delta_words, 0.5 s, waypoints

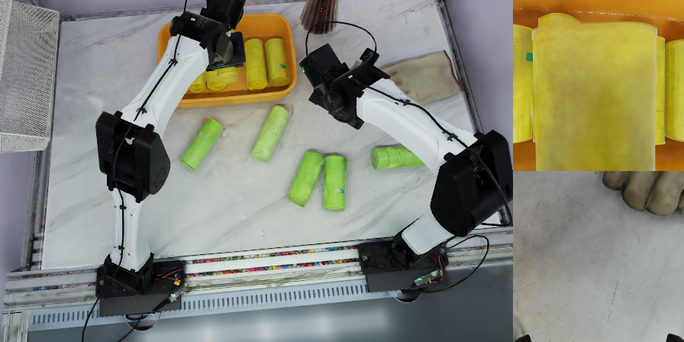R 189 787 413, 23 87 43, 83 5 -56, 77. L -81 769 523, 5 90 44, 99 -10 10, 41. Camera 909, -1 95 30, 100 1 0

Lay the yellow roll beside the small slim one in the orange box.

R right 14 near 8 cw 1 tipright 2 open 1 L right 11 down 5 away 12 tipaway 1 cw 2 tipright 2 close 41
